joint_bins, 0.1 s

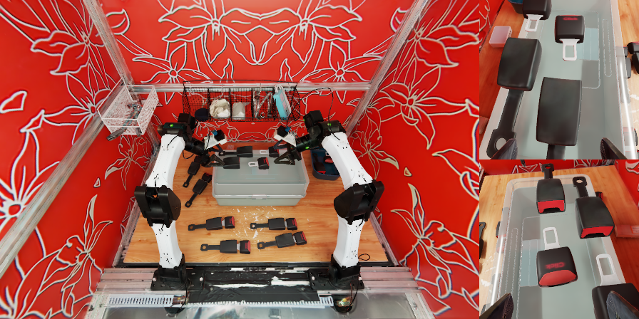R joints 12 118 128 -78 -51 -63, 407 -90 290, 7 80 -59, 100 -9 0, 76. L joints -5 115 124 -83 48 73, 400 145 280, 11 -76 -65, -99 -12 -4, 69. Camera -129 66 887, 65 0 -76, 0 -100 0

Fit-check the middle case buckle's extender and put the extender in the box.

131 130 131 127 130 127 199 128 128 128 128 128 128 183
